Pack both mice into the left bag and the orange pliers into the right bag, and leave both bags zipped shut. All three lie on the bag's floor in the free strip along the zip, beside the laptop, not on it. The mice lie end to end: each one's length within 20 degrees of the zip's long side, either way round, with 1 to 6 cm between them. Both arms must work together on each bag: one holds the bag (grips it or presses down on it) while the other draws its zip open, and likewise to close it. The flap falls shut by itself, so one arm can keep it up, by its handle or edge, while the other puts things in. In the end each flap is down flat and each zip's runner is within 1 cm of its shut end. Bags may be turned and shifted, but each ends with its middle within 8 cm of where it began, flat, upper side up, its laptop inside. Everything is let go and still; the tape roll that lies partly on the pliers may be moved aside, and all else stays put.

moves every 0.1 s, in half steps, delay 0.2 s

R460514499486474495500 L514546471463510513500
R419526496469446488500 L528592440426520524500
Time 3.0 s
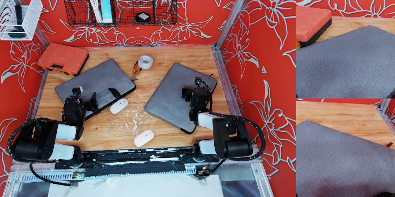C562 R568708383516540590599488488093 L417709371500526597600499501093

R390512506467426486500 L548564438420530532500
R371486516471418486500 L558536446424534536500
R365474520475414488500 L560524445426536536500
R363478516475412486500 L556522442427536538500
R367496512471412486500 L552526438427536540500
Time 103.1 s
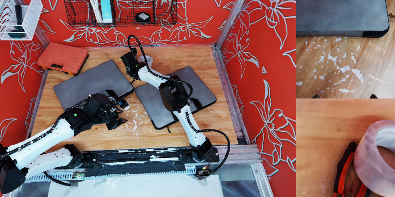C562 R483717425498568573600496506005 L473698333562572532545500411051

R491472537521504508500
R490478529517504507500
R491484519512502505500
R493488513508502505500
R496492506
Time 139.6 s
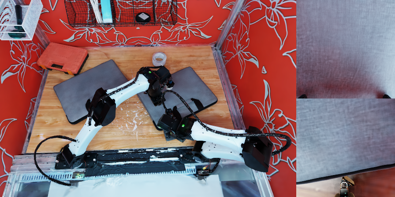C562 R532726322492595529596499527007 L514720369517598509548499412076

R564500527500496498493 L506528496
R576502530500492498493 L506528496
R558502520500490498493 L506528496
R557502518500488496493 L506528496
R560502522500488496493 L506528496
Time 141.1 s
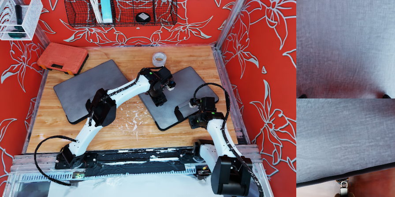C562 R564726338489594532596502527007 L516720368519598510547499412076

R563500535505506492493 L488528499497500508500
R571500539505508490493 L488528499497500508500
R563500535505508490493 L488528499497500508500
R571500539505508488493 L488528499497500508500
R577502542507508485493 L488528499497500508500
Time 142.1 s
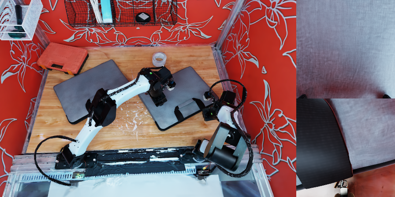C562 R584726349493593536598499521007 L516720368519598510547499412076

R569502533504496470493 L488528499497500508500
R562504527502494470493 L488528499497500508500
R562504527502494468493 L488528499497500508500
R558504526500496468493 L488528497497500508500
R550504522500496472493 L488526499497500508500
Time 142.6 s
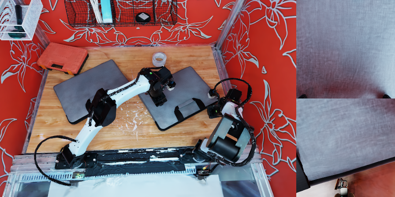C562 R591726353496593537598496520007 L516720368519598510547499412076

R548504521500496474493 L488528499497500508500
R546504521500496474493 L488528499497500508500
R546504521500496474493 L488528499497500508500
R546504523498496474493 L488528499497500508500
R542504519498496478493 L488528499497500508500
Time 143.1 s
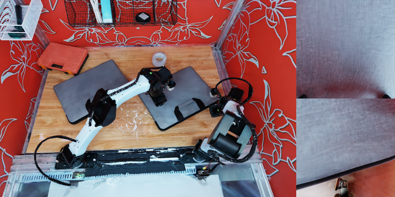C562 R595726354501593538597491521008 L516720368519598510547499412076

R535504515499496480492 L488528499497500508500
R529504512499496482492 L488526499497500508500
R527504512499496482492 L488528499497500508500
R525504510499498482492 L488528499497500508500
R525504510499498482492 L488526499497500508500
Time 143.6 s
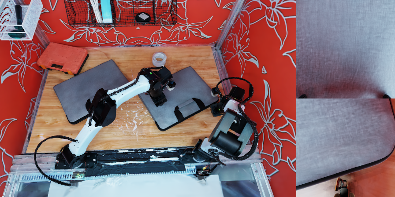C562 R597726356503592538597488522008 L516720368519598510547499412076

R525504510499498482492 L488526499497500508500
R525504510499498482492 L488526497497500508500
R525504510499498484492 L488526499497500508500
R525504510499498484492 L488528499497500508500
R523504510499498484492 L488528499497500508500
R523504510499498484492 L488528499497500508500
R523504510499498484492 L488528497497500508500
R523504510497498484492 L488528499497500508500
R523504510497498484492 L488528499497500508500
R523504508497498484492 L488526499497500508500
R521504508497498484492 L488528499497500508500
R521504508497498484492 L488528499497500508500
R521504508497498484492 L488528499497500508500
R521504508497498486492 L488528499497500508500
R521504508497498486492 L488526497497500508500
R521504508497498486492 L488526499497500508500
R521504508497498486492 L488528499497500508500
R519504509497498486492 L488526499497500508500
R519504509497498486492 L488528497497500508500
R519504507497498486492 L488528499497500508500
R519504507497498486492 L488526499497500508500
R519504507497498486492 L488528499497500508500
R519504507497498486492 L488526499497500508500
R519504507497498486492 L488526499497500508500
R519504507497498486492 L488528499497500508500
R519504507497498486492 L488526497497500508500
R519504507497498486492 L488526499497500508500
R525504512497498484492 L488528499497500508500
R533502516497496482492 L488528499497500508500
R552502526496494478492 L488528499497500508500
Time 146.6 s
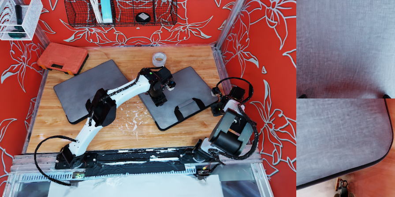C562 R598726356505592538596486522008 L516720368519598510547499412076

R567502535496490476492 L488526499497500508500
R571502537494476474492 L488526499497500508500
R567502533492462475492 L488526499497500508500
R556500530492454473492 L488526499497500508500
R548500527490448471492 L488528499497500508500
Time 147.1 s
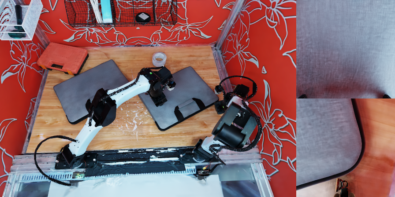C562 R605726360507592538595482526009 L516720368519598510547499412076

R542500527490448471492 L488526499497500508500
R540498527490450469492 L488526497497500508500
R536498527490450471491 L488526499497500508500
R534498528490452473491 L488528499497500508500
R530496530490450475491 L488526499497500508500
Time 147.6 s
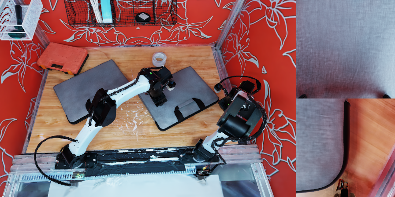C562 R610726366503592539582476552009 L516720368519598510547499412076

R528496530490448477491 L488528499497500508500
R524496530490448477491 L488526497497500508500
R520496531490448477491 L488528497497500508500
R516496531492448477491 L488528499497500508500
R514496533492446477491 L488528499497500508500
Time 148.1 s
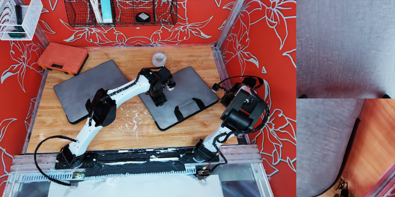C562 R612726370497593536562473574010 L516720368519598510547499412076

R509496539490448479491 L488528499497500508500
R505496544491448481491 L488526497497500508500
R498496550487450485491 L488528497497500508500
R494496553485452487491 L488526499497500508500
R492496555483458489491 L488528497497500508500
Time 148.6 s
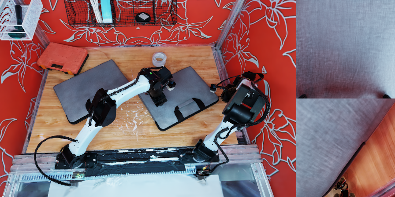C562 R611726376491595531535474590010 L516720368519598510547499412076

R494496551487468491491 L488528497497500508500
R499496540489480491491 L488528499497500508500
R503496534495490490492 L486528497497500508500
R504496532497496490492 L486526497497500508500
R505496536501498492492 L486528497497500508500
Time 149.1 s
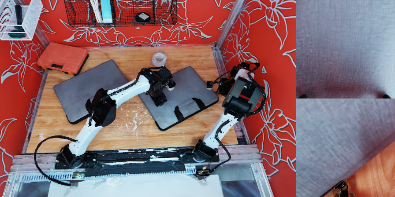C562 R607726384486597520512482598009 L516720368520598510547499412076

R501496540503500492492 L486526497497500508500
R501496540506500494492 L486526497497500508500
R499496544506500494492 L486528497497500508500
R496494548508500493492 L486526497497500508500
R496496550508500493492 L486526497495500508500
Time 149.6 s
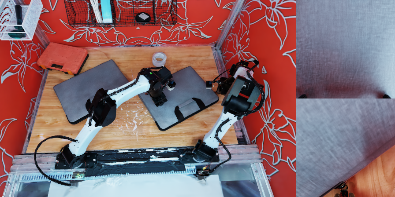C562 R607726384487598516510485598009 L516720368520598510547499412076

R495496546508502495492 L486526497495500508500
R497496544510502495492 L486526497495500508500
R497496542510502495492 L486526497495500508500
R497496540510502495492 L486526495495500508500
R497496540510500495492 L486526495495500508500
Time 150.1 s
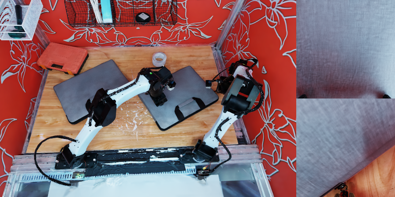C562 R607726385488598515510486599008 L516720369520597510547499412076

R497496540510500495492 L484528497495500508500
R499494538510500497492 L484526495495500508500
R500496532510500497492 L484528495495500508500
R502496524510500497492 L484528495495500510500
R503496518508500499492 L484528495495500510500
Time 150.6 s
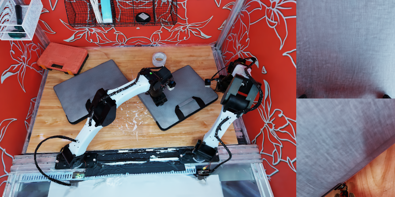C562 R606726388489598515510486598008 L517720369520597510547499412076

R503496518508498499492 L484526495495500510500
R503496516508498499492 L484526495495500510500
R505496516508498499492 L484526495495500510500
R505496514508498499492 L484526495495500510500
R505496514508498499492 L484526495495500510500
R505496514506500500492 L484526495495500510500
R505496514506500500492 L484526495495500510500
R505496512506500500492 L484528495495500510500
R505496512506500500492 L484528495495500510500
R505496510506500500492 L484526495495500510500
R505496510 L484526495495500510500
R505496510 L484528495495500510500
R505496510 L484528495495500510500
R505496508 L484526495495500510500
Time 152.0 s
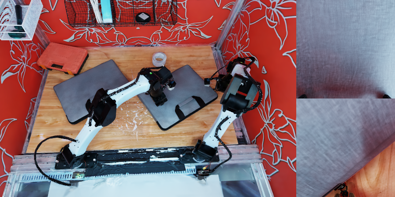C562 R606726389489598517510484598008 L517720369520597510548499412076

R505496508 L484526495495500510500
R505496508 L484526495495500510500
R505496508 L483526493495500510500
R504496506 L483526493495500510500
R504496506 L481528493495500510500
R504496506 L481526493495500510500
R504496506 L481528493495500510500
R504496504 L481526493495500510500
R504496504 L481528493495500510500
R504496502 L481526493495500510500
R504496502 L481526493495500510500
R504496500 L481528493495500510500
R504496500 L479528494495500510500
R504498498 L479528492495502512500
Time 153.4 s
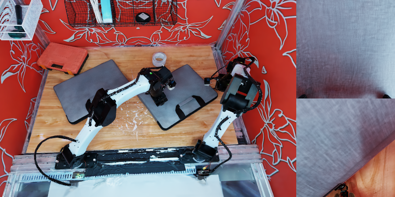C562 R606726390489598519510483598009 L517720369521597510548499412076

R502498496 L479528492495502512500
R502498496 L479528492495500512500
R502498496498500498514 L479528492495500512500
R502498496498500498512 L479526492495500512500
R499498492498500500509 L479528492495502512500
R487508457480500505500 L477528492495502512500
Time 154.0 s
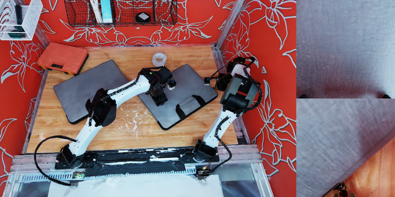C562 R607725394491597524509477597015 L517720369521597511548499412076

R477518436471500510500 L477528492495502512500
R473518434469500510500 L477528492495502512500
R471518428467500512500 L473528488491502515500
R468518424465500513500 L469530482489502517500
R474498424467500510500 L466518480489502519500
